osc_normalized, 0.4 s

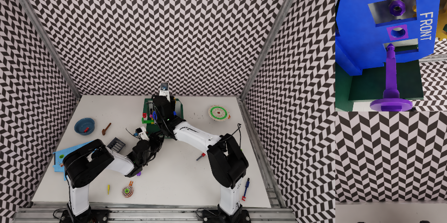R 491 -37 277, 99 -2 -15, -2 -100 -2, 42. L 366 -29 130, 86 -49 -10, 2 -16 99, 9. Camera -109 -52 870, 64 0 -77, 0 -100 0

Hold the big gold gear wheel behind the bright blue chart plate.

[0.000, 0.000, 0.000, 0.000, 0.000, 0.000, 1.00, 0.002, 0.000, -0.001, 0.000, 0.000, 0.000, 1.00]
